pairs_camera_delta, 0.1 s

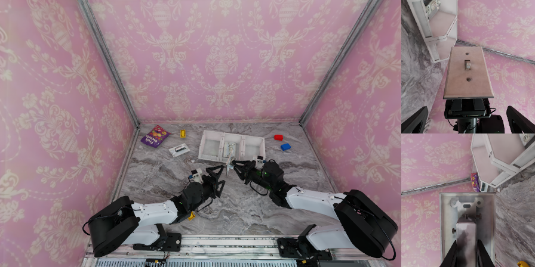R 158 143 816, -71 -34 62, 8 83 55, 21. L 94 184 772, 71 -46 53, -11 -82 -57, 92. Camera 897, -3 -65 -76

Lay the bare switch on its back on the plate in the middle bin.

R: position x=+0 y=+0 z=+0 rotation rx=-0.1 ry=+0.1 rz=+0.0 grip=-21 | L: position x=+9 y=-8 z=+8 rotation rx=-0.6 ry=-1.6 rz=-0.4 grip=+1
